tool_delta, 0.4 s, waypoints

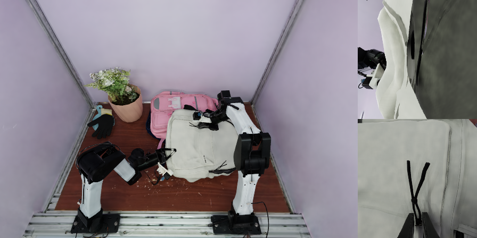R 103 707 542, -64 76 13, -8 -23 97, 8. L -39 768 426, 91 4 42, -18 93 31, 29. Camera 876, -1 77 64, 100 1 0

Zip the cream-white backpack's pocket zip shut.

R497516495496496501492 L506501500500504501471
